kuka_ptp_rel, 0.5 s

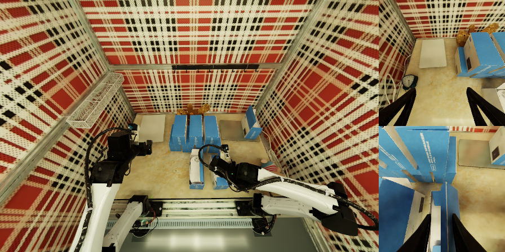R joints 64 68 53 -51 38 54, 203 -120 169, 68 2 -74, 3 -100 0, 40. L joints -2 49 62 -51 -1 -2, 262 299 286, 79 -1 -62, -1 -100 0, 92. Camera -50 53 799, 63 0 -77, -1 -100 -1

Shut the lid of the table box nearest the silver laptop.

R: PTP_REL {A1 3.56, A2 2.48, A3 -2.70, A4 7.10, A5 5.25, A6 4.26}
R: GRIP(35.1)
L: GRIP(92.7)
